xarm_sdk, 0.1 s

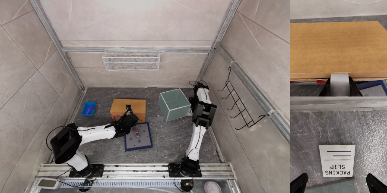R 452 -468 61, 1 -9 -100, -100 3 -1, 94. L 331 52 140, 84 -3 -54, -4 -100 0, 24. Camera -131 -48 905, 65 -1 -76, 0 -100 1
right.set_servo_cartesian([451.7, -467.6, 61.2, -179.5, -5.2, -91.7])
right.set_gripper_position(845)
left.set_servo_cartesian([330.5, 52.5, 139.7, 179.9, -57.5, -2.0])
left.set_gripper_position(215)

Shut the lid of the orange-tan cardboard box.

right.set_servo_cartesian([451.5, -467.7, 61.3, -179.5, -5.2, -91.7])
right.set_gripper_position(850)
left.set_servo_cartesian([323.5, 54.5, 119.0, 180.6, -54.9, -2.6])
left.set_gripper_position(184)
